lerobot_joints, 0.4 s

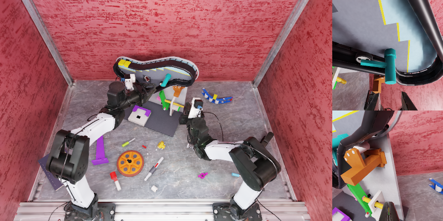R joints 34 99 41 54 26 13, 428 -107 197, 99 13 -6, 12 -98 -18, 0. L joints -18 102 67 30 35 -80, 464 53 276, 59 -80 -7, -6 -13 99, 28. Camera -132 21 962, 57 -3 -82, -1 -100 3
{"right_j1.pos": 34.5, "right_j2.pos": 99.2, "right_j3.pos": 40.7, "right_j4.pos": 54.4, "right_j5.pos": 26.3, "right_j6.pos": 13.1, "right_grip.pos": 0, "left_j1.pos": -17.6, "left_j2.pos": 101.6, "left_j3.pos": 66.9, "left_j4.pos": 29.9, "left_j5.pos": 34.9, "left_j6.pos": -80.3, "left_grip.pos": 31}

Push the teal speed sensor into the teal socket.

{"right_j1.pos": 30.2, "right_j2.pos": 96.9, "right_j3.pos": 37.9, "right_j4.pos": 58.3, "right_j5.pos": 17.1, "right_j6.pos": -9.5, "right_grip.pos": 0, "left_j1.pos": -17.6, "left_j2.pos": 101.6, "left_j3.pos": 66.9, "left_j4.pos": 29.9, "left_j5.pos": 34.9, "left_j6.pos": -80.3, "left_grip.pos": 30}
